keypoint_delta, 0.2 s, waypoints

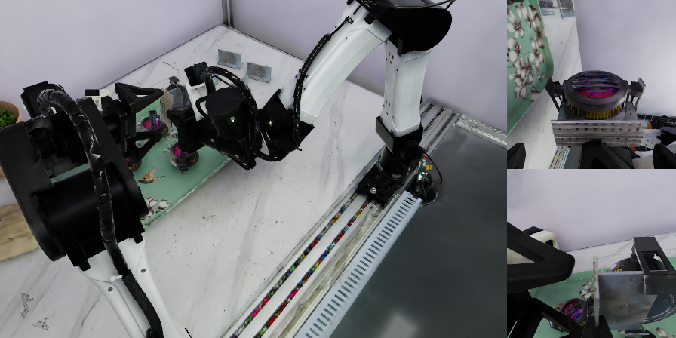R -148 476 561, -78 15 61, 63 19 76, 2. L -183 476 557, 72 19 67, 18 -98 9, 91. Camera 648, 1 75 66, 100 -1 0

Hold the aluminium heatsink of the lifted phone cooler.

R500501501506501506501499499 L501496499500495501496504503
